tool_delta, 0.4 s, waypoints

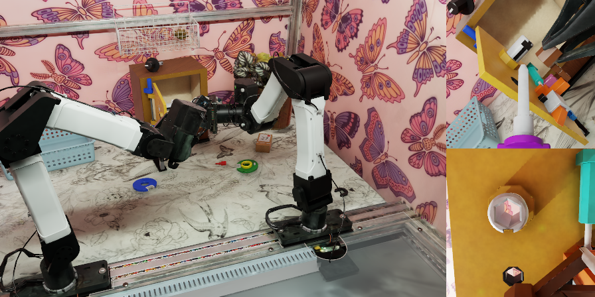R -109 511 1064, -100 1 -3, 1 100 -1, 21. L -132 476 923, -18 20 96, 72 69 -1, 28. Camera 715, 0 51 86, 100 0 0

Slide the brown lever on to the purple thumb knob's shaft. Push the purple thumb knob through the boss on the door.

R504497486501499498479 L500500500500500500472
